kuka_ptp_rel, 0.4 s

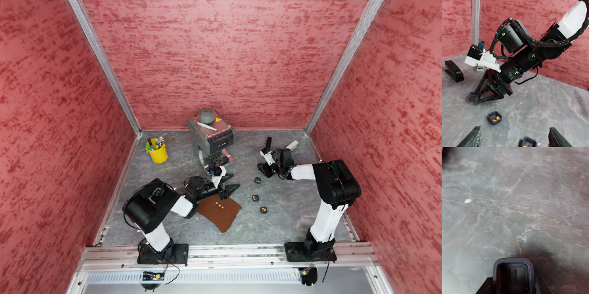R joints 11 108 50 10 -19 -18, 418 -171 30, 56 42 -71, 60 -80 0, 30. L joints -36 96 20 74 31 -10, 256 7 165, 38 -92 -2, -91 -38 17, 54. Camera -139 79 870, 64 -2 -77, -2 -100 1

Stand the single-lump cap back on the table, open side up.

R: PTP_REL {A1 -0.04, A2 0.98, A3 -0.21, A4 1.28, A5 -0.02, A6 -0.06}
R: GRIP(19.1)
L: GRIP(54.0)
